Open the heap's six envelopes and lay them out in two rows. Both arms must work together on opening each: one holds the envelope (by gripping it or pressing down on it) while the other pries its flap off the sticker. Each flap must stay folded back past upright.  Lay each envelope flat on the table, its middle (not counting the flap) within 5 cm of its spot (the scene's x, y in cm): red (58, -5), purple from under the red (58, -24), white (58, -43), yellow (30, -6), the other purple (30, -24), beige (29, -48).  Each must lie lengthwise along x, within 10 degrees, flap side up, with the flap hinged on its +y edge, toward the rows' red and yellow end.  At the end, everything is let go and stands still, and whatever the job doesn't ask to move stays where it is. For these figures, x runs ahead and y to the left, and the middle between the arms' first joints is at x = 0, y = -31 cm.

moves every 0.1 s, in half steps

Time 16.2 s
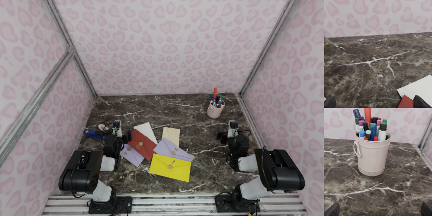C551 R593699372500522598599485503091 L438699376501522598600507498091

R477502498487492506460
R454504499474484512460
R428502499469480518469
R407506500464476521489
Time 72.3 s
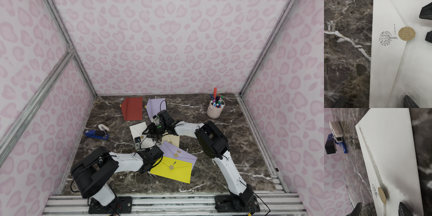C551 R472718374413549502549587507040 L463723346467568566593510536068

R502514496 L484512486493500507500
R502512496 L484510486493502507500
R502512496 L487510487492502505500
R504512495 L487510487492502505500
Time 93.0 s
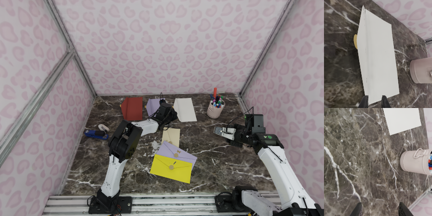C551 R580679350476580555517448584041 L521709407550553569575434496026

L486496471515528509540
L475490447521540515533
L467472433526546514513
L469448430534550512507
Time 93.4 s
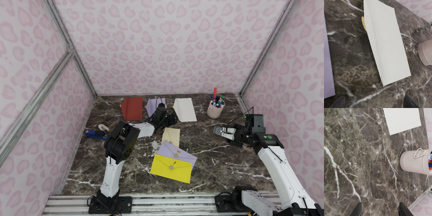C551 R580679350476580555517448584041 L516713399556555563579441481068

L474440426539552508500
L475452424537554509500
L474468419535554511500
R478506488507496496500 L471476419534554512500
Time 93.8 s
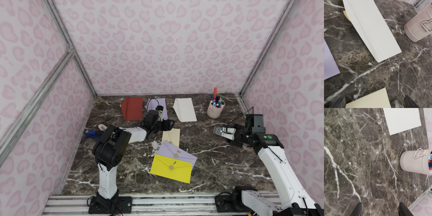C551 R580679350476580555517448584041 L511709390565550557575449458068

R454510477512492492500 L471480414534556512500
R434522464512492490500 L475482421533552510500
R431532463512494490500 L480482428530548509500
R436538467510500489500 L483486433526544507500
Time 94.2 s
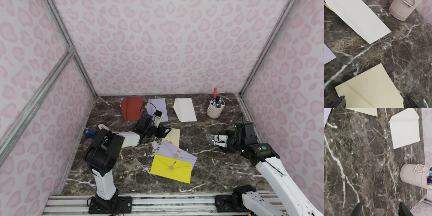C551 R568681343473577558506441581041 L506708378574548547566463434068

R467530486507508493500 L489488450519532504500
R469528489509510492500 L486494449517530504500
R465528487512510492500 L482500443516532506500
R443538475512504490500 L476504432516536506500
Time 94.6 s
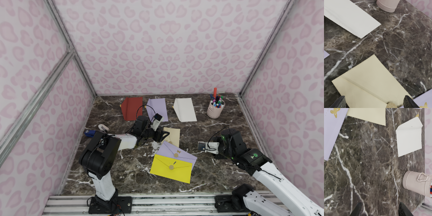C551 R559686338474576560501438579041 L503707373578547541557472423068

R467528486510506494500 L483502447512528504500
R470526491513510494500 L485504443512530504500
R466530491515512493500 L483508437512532507500
R442540476515504490500 L475510428513534509500
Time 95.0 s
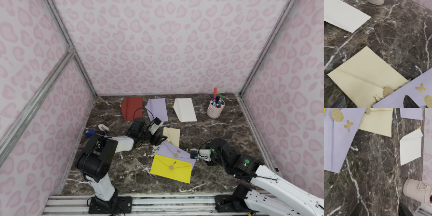C551 R550689333474573563496434575041 L501708367581547535549480415068

R465530489512508492500 L481506441509528506500
R470530493515510493500 L481508441510528505500
R464530492517510494500 L479514435510532505500
R443536477519504493500 L474518426510534508500
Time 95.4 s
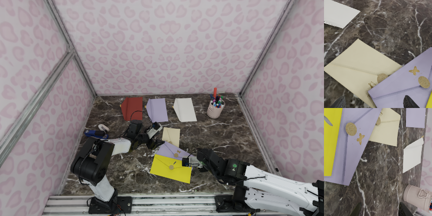C551 R541695329476572566491431572041 L498709361582549529539489409068

R464528488514506496500 L482512438505528504500
R467528490515508497500 L483512437508530505500
R461526487518508498500 L480516432508532505500
R442536476518502495500 L475520424509534506500
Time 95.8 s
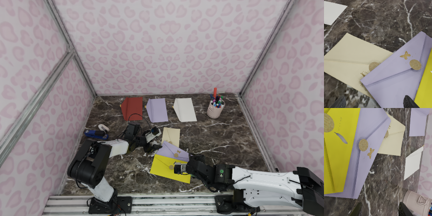C551 R534699325477570568488429569041 L495710356583551524530496405068

R460528485516504495500 L481514436505528504500
R460516490516506499500 L481514434505530504500
R449510488520504501500 L479516430508532505500
R430522476519500497500 L475520421509534506500
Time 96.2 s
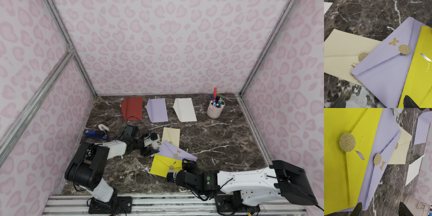C551 R525707320480568571480426565041 L492713350583554517516506402068

R451514486516502499500 L482516431504528502500
R452510488517502501500 L482516431504528502500
R449508488518502503500 L482516431504530502500
R439516480518500498500 L480518428504530502500
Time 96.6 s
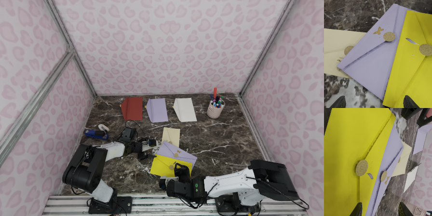C551 R518710317479565573478424561041 L489715345582557512506512401068

R450518482517500496500 L482514431501528502500
R473520496513502499500 L488522444497520499500
R492522505512504500500 L494526454493512497500
R500526512510504501500 L498530461491508494500
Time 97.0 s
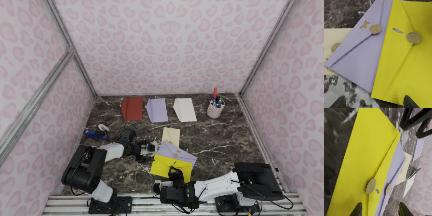C551 R510714314478562575476422558041 L487718340580559507496518402068

R505526511509504499500 L500532467488506493500
R509528511508504497500 L500528471488504493500
R512528511508504495500 L502522473490504492500
R515528512507502493500 L502520473490504492500
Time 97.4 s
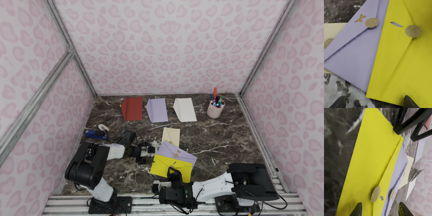C551 R509717314477562575478421558041 L487721340580559506495517402068

R516528511507502493500 L500522471490504492500
R518526512507502493500 L500522471488504493500
R518524512508502490500 L498520471488502496500
R519520511508502490500 L495522470487502499500
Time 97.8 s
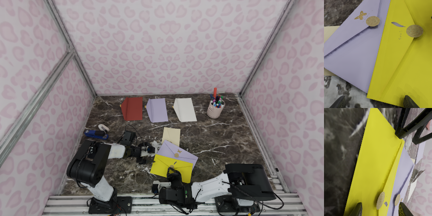C551 R508719314476561576480421557041 L488721340582556506494519402068

R521518510507502488500 L494522468487502501500
R523516509507502488500 L492522469487500501500
R523516509507502488500 L492522469487500501500
R523516509507502488500 L494522468487500501500
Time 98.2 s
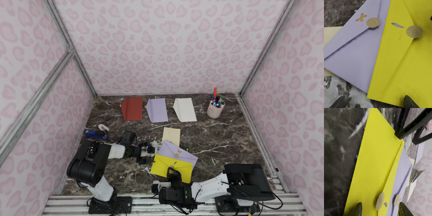C551 R508719315476560576480420556041 L488721340583555506494519402068

R522516508504502488500 L492522469487500501500
R520512506502502489500 L492524469486500504500
R517510504502502492500 L491524475484500505500
R514508503500500493500 L491524475485500507500
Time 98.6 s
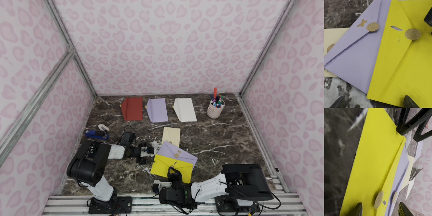C551 R509720315478558578479419555041 L488721340585553506495520402068

R510508501500500493500 L491522475485500507500
R507508500498500494500 L492522477487500509500
R507508500 L492522477487500509500
R506508498 L492520477487500509500
R506508498 L492520477487500509500
R506508498 L490520478487500509500
R506508498 L490520478488500508500
R506506498 L490520478488500508500
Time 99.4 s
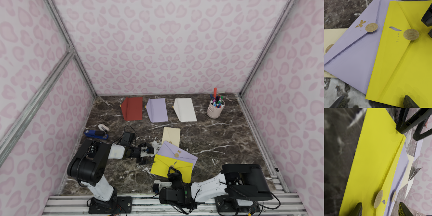C551 R510720316478558578478419554041 L488721340585553506495519402068

R506506498 L490520478488500508500
R506506498 L490520478488500508500
R506506498 L490520478488500508500
R506506498 L490520478488500508500
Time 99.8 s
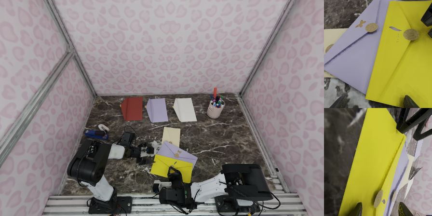C551 R510720316479558578478419554041 L488721340585553506495519402068

R504506500 L490520478488500508500
R503506498 L490520478488500508500
R503476498 L492492477488500508500
R503444498 L490464478488500508500
R503432498 L491452479489500509500
R489420498499498510500 L498438494
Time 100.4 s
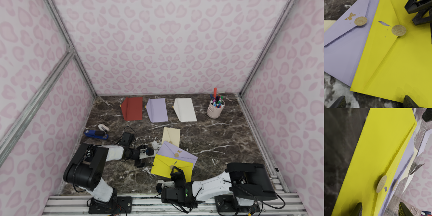C551 R516719316487563577467424556041 L486721334581559501495509401068

R482432512502498522500 L523448533507502496500
R482448524503498531500 L541462557512502492500
R489462531505498530500 L549476566513502491500
R477464520505496530500 L540474558512500490500
